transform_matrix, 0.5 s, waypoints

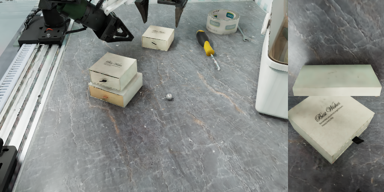R 231 155 51, 73 28 -62, 37 -93 2, 28. L 336 222 62, 1 0 -100, 92 -39 1, 91. Camera 247 -517 388, 4 77 -64, 100 -6 -1
right matrix: 0.571 0.369 0.733 0.231 0.243 -0.929 0.279 0.155 0.784 0.019 -0.621 0.051; gripper: 0.028
left matrix: 0.393 0.919 0.008 0.336 0.919 -0.393 -0.004 0.222 0.000 0.009 -1.000 0.062; gripper: 0.091

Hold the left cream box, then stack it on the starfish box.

right matrix: 0.571 0.369 0.733 0.231 0.242 -0.929 0.279 0.155 0.784 0.018 -0.620 0.052
left matrix: 0.400 0.916 -0.016 0.337 0.916 -0.400 0.002 0.223 -0.004 -0.016 -1.000 0.028; gripper: 0.092
